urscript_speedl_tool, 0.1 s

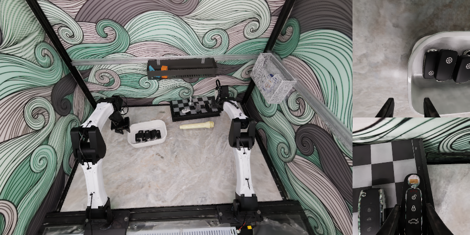R 267 774 780, -2 73 68, 100 1 2, 30. L -318 755 533, 10 99 0, 97 -10 22, 36. Camera 856, -1 76 65, 100 2 0

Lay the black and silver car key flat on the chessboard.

speedl(in_tool([0.000, 0.000, 0.000, 0.00, 0.00, 0.00]), a=5) # right
rq_move(205) # right
speedl(in_tool([0.000, 0.000, 0.000, 0.00, 0.00, 0.00]), a=5) # left
rq_move(156) # left
